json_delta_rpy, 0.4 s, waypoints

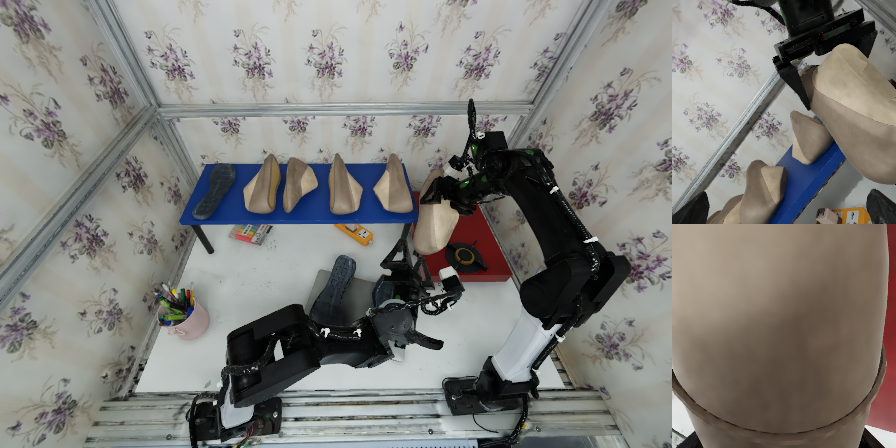R 415 -231 264, 37 42 -83, -5 -88 -47, 76. L 257 -124 273, 92 -34 21, -6 -62 -78, 94. Camera -74 83 789, 64 -6 -76, -8 -100 1

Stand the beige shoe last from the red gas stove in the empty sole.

{"right": {"position": {"x": -22.0, "y": 33.5, "z": 55.1}, "rotation": {"roll": 13.9, "pitch": -0.2, "yaw": -8.0}, "grip": 0.37}, "left": {"position": {"x": 0.0, "y": 0.1, "z": 0.2}, "rotation": {"roll": 0.0, "pitch": 0.0, "yaw": 0.1}}}
